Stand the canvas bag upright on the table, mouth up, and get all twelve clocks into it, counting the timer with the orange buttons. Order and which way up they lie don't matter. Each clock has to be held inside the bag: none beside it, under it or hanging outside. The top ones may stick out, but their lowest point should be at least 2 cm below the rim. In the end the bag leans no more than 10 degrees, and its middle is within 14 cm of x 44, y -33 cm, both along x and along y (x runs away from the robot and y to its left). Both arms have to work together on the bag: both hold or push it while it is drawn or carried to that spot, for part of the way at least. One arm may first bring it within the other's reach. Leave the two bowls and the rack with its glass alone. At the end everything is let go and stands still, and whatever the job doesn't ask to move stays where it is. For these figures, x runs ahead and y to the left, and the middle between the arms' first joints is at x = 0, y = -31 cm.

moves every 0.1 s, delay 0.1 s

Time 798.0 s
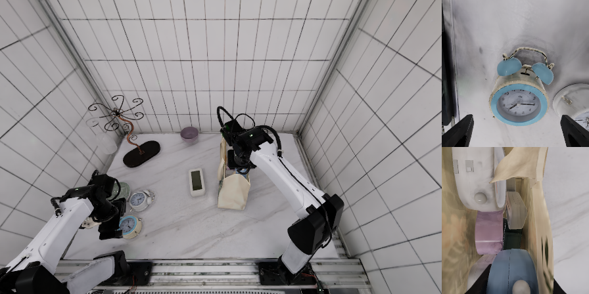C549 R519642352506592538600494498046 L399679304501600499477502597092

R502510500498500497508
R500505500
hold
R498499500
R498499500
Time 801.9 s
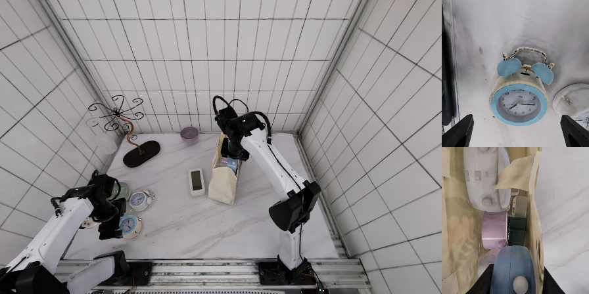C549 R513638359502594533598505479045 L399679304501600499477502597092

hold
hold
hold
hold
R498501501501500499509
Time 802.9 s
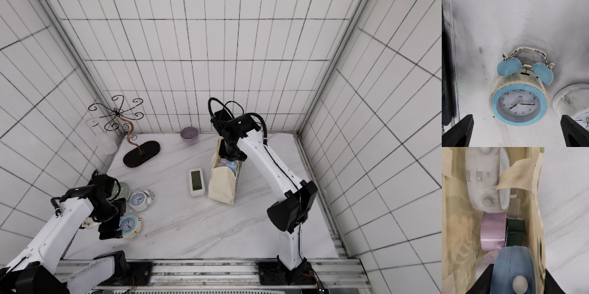C549 R512639359508593536598499480045 L399679304501600499477502597092

R497504507514501496500
R497505508519500496500
R497506509519500497500
R496505508513500498500
R496504507507501499500
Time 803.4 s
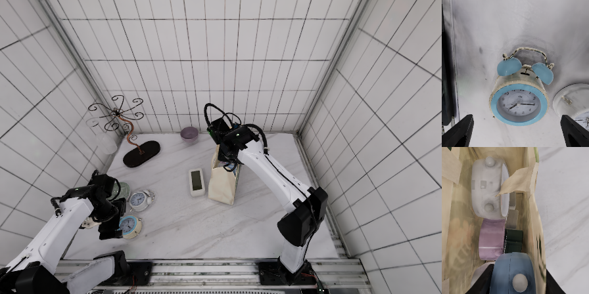C549 R512640360513584552598497480045 L399679304501600499477502597092

R496504505
R496504505
R496504505
R496504505
R495504505
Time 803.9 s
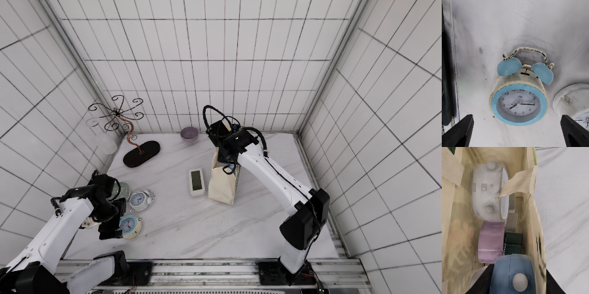C549 R512640360514582555598496480045 L399679304501600499477502597092

R495504504
R495504504
R495504504
R495504504
R495504504
R495504504
R496503503500500502490
R497502502
R498501501500500501490
R499500500
R499499499
R499498499
R498493499500500500490
R497489498500499499490
R497482497499499498490
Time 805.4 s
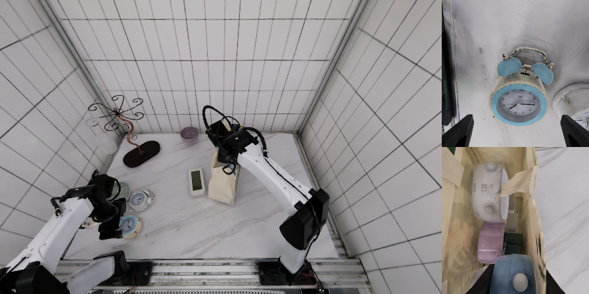C549 R512640360515582555598496480045 L399679304501600499477502597092

R499476495500499497490
R505472488500498496490
R510468479500496495490
R517468468501494494490
R522467457501492493490
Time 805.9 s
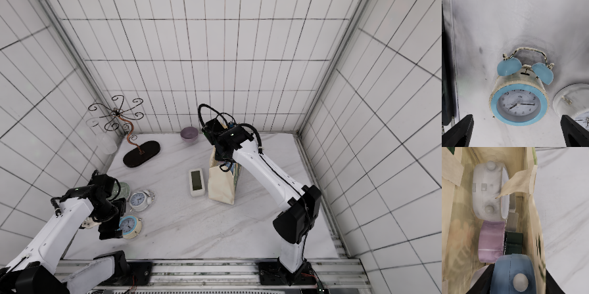C549 R510638360516583553598492482045 L399679304501600499477502597092

R526472451501491493490
R528476448501490492490
R525482459501492494490
R521488471502493495490
R519493480502494497490
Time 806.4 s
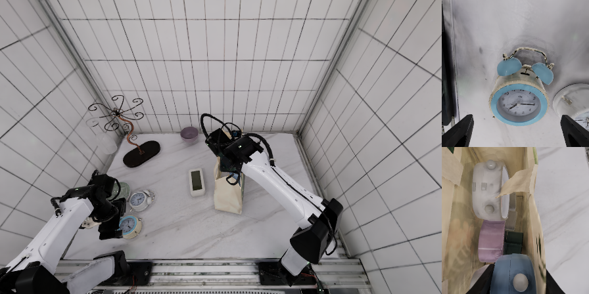C549 R515638349516583553599489487045 L399679304501600499477502597092

R519496484502494498490
R518498486500495498490
R517500488499494497490
R515500489499494496490
R514500487499493496490
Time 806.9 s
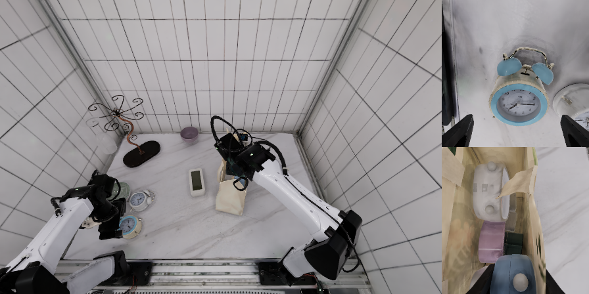C549 R519639347512582557599496485044 L399679304501600499477502597092

R513500485498493496490
R514500486497493496490
R514500486496493496490
R513500485495493495490
R512500485495494495490
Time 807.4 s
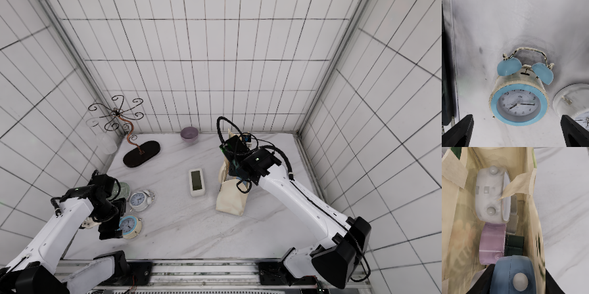C549 R521640347508580560599500487044 L399679304501600499477502597092

R511501485495494495490
R511501485495495495490
R511501485495495495490
R511501485494495495490
R510501485494495495490
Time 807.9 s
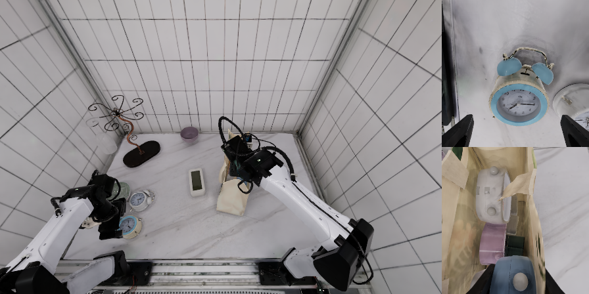C549 R521640347508580560599500488044 L399679304501600499477502597092

R509501485495496495490
R508501486495497495490
R508501487496498495490
R508501489496499496490
R506501492497500496490
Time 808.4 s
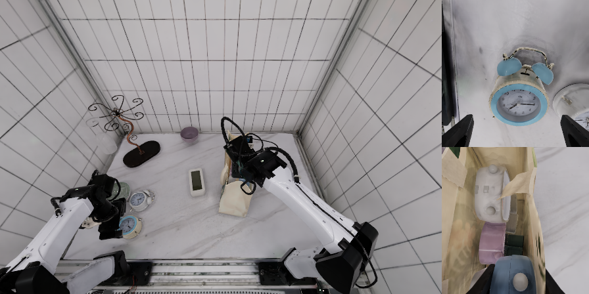C549 R523640345507581558600498491044 L399679304501600499477502597092

R505501495498500497490
R503501497498500497490
R503501498
R502500498
R502501499
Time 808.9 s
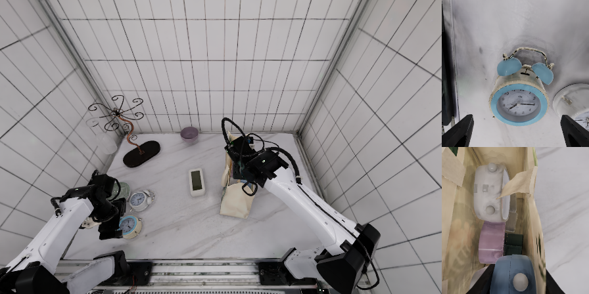C549 R523639344508582557600496492044 L399679304501600499477502597092

hold
R501502501
hold
hold
hold
R501501501
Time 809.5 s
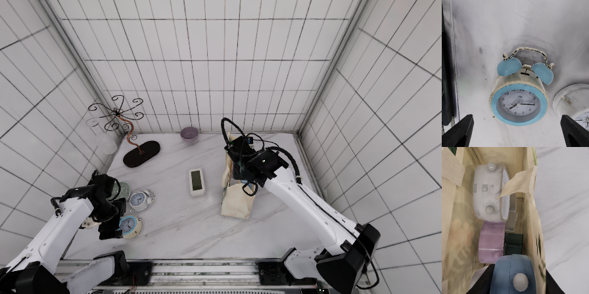C549 R524639343508582556600495492044 L399679304501600499477502597092

R501501501
R501501501
R501501501
R501501501
R501502501501501500508
R501501501
R501502501
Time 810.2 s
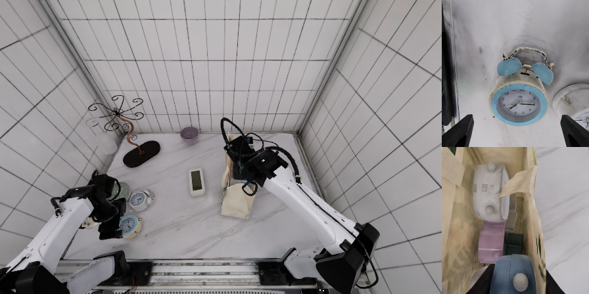C549 R524640343509583556600494492045 L399679304501600499477502597092

R499501502
R498500503
R498500503502501502518
R497499503501500502518
R493495506503501505511
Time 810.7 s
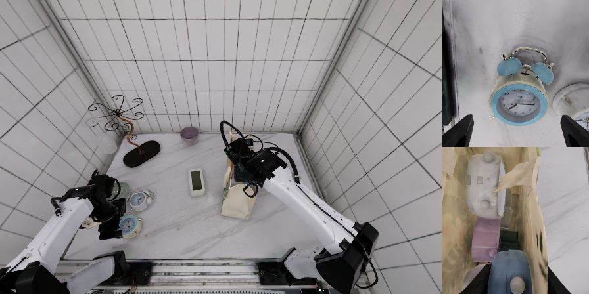C549 R526642341514584553599488493058 L399679304501600499477502597092

R488488512507502509500
R488486513508502510500
R488486513508502510500
R488487512508502509500
R490489510506501508500
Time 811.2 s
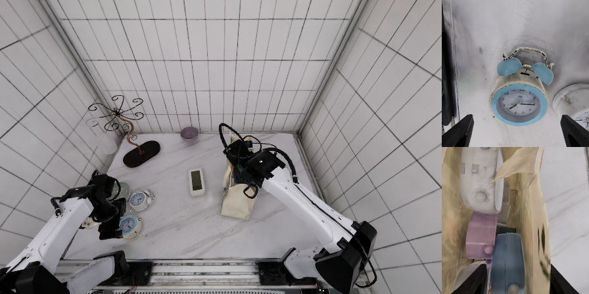C549 R526642341514584552599487494063 L399679304501600499477502597092

R492492506504501506500
R495495502502500504500
R497498500
R499500498
R499487498
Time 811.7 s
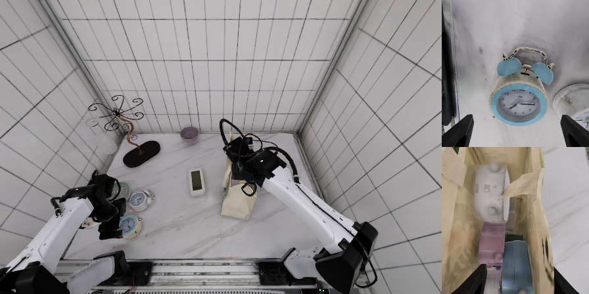C549 R524640343510582556599493492063 L399679304501600499477502597092

R500474498
R498466500498500501500
R498471501494501501500
R494494504488502502500
R492511505484504504500
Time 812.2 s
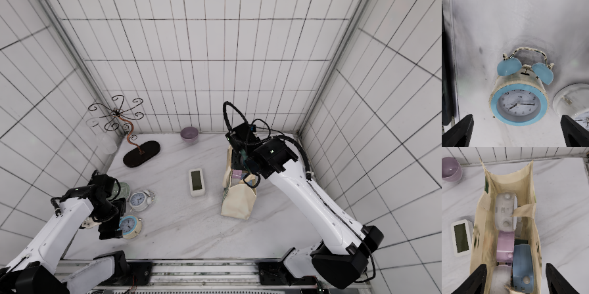C549 R521624346504579561600502491063 L399679304501600499477502597092

R494520501485503502500
R492520501486502503500
R491516501488502505500
R490513505489502506500
R493513503491502503500
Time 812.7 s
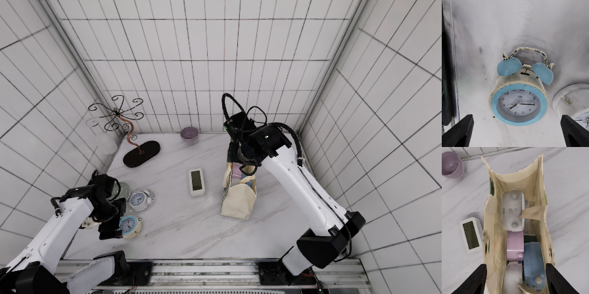C549 R518625349499586552599510487063 L399679304501600499477502597092

R494514502491501502500
R494514501491501502500
R494513503491502502500
R494514504491502502500
R493515503491502502500
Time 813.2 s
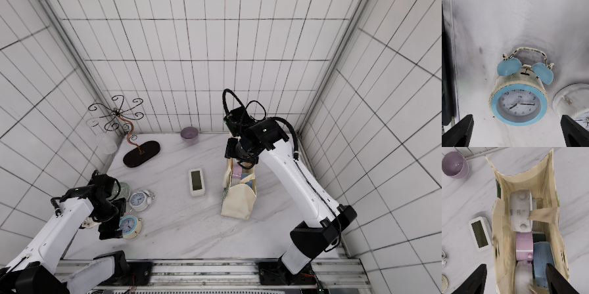C549 R515625351493588547597517484063 L399679304501600499477502597092

R496514501492501501479
R498513500493500500479
R500512499494500498489
R501512499494500498500
R501513499495500497500
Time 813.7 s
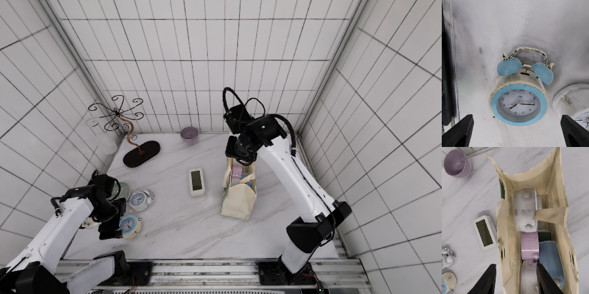C549 R514626351490589545596520482043 L399679304501600499477502597092

R501514499495500497500
R501512500496500497478
R501510499496500498478
R501507499497500498489
R501503499
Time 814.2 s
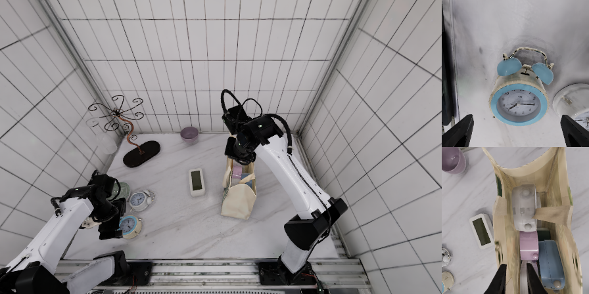C549 R514628351492591542597517481021 L399679304501600499477502597092

hold
hold
R500498500501500500478
R500498501501500500478
R500498501501500500494
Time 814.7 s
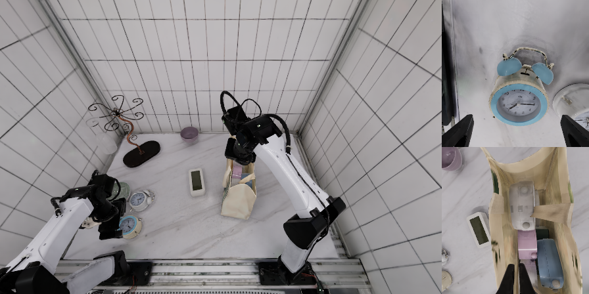C549 R514629351493591540597516481003 L399679304501600499477502597092

hold
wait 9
R513492500505496500514 L501500501500503495500
R526485499509492500509 L502501502501507490500
R532481498511490500505 L503502502501509488500
R536475497514486500504 L506503504501512486500
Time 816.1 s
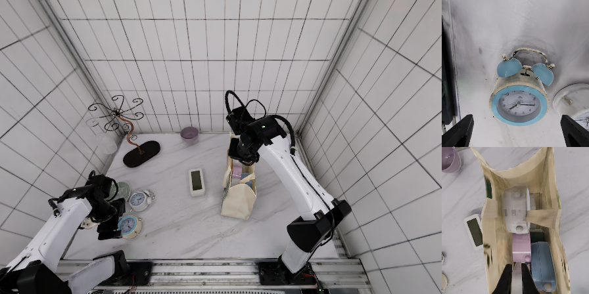C549 R521628351494590544597515484008 L398679304506600499479502598092

R533477497516483501506 L508502505502514484500
R526486498513484500500 L507501505502513485500
R526490500513482500508 L507501506503514484500
R527491502515480500508 L508501506504515483500
R521494501513482500500 L507501505503513485500
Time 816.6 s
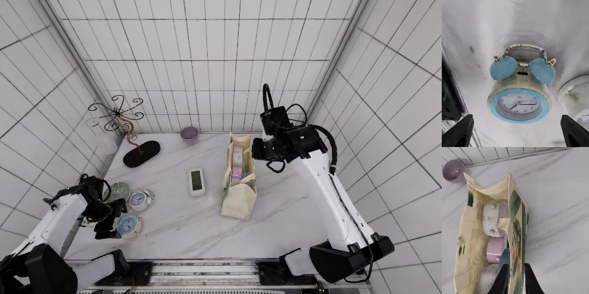C549 R536622350489582555599516497019 L399681305520598498491504599092

R523492501515481500507 L507509504503511487500
R522492502518478500507 L507517503503509489500
R519495501515481500500 L506518503502506491500
R521495501516480500505 L505525501502504494500
R520493502518477500505 L504529502502503496500
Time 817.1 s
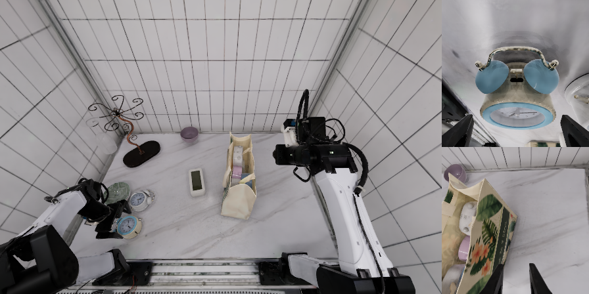C549 R551622350483575564599513511028 L400685305532595496502504600092

R517496501516479500500 L503527502502501497500
R518495500518478500500 L502525504502501498500
R517493500520475500500 L501522505503500498500
R515493499518479500500 L501518504502500498500
R516491499518478500500 L502513502
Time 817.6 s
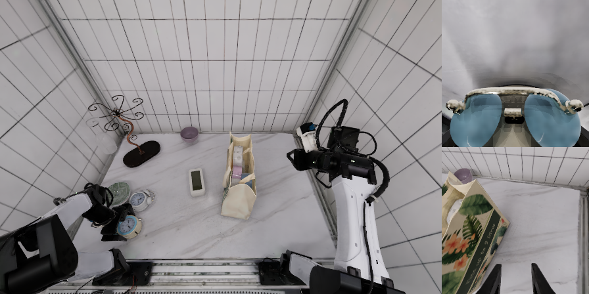C549 R567623350474565571596509527032 L401694305533594496503503600092

R515491500519475500500 L502507502
R515494500516478501500 L502504501
R504494500512483501500 L503504499
R488490498510486501500 L504504498500500497500
R483487497508489502500 L504504498500500497494
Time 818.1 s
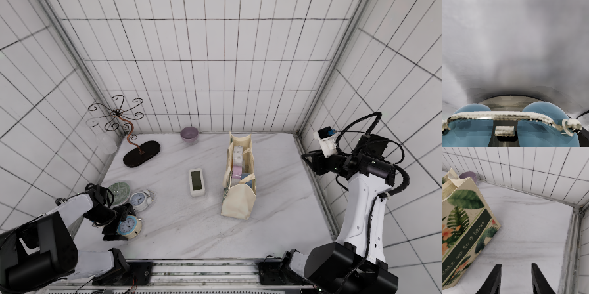C549 R577623350463555575590502543032 L400696306533594497503502600092

R486489497506492502500 L504503498500500497494
R488491497505494502500 L503501499500500498488
R489491497504494502500 L501500500500500499488
R490493497503495502500 L501500500500500499488
R493494497502497502500 L501500500500500500494
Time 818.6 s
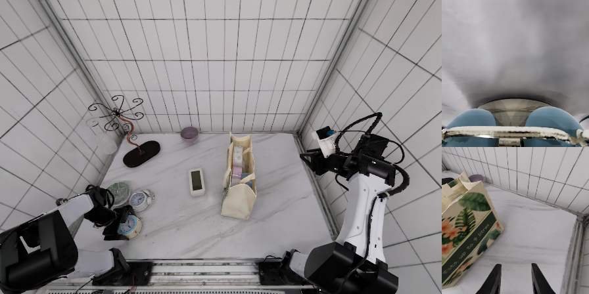C549 R575622350458552575588501548032 L401697306535594497503502600085

R496496498 L501500500500500500494
R498498499 L501500500500500500494
L501500500500500500504
hold
hold
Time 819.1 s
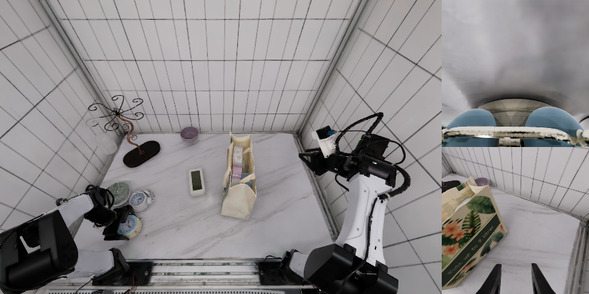C549 R574621349456550575587502550032 L401697306535594497503502600085

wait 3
L500485500
L500470500
L500464501
L507457505504505500500
L516457504506509500500
L520462501505510499500
L524462503508513499500
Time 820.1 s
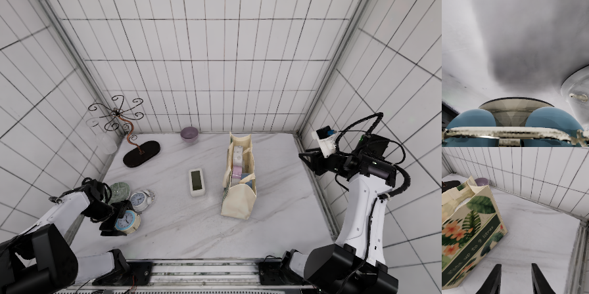C549 R574621349456550575587502550032 L403685308534594500509496600085

L526463506510515499500
L522470506508513499500
L522468508510514499500
L524466510512515500500
L521469510511513500500
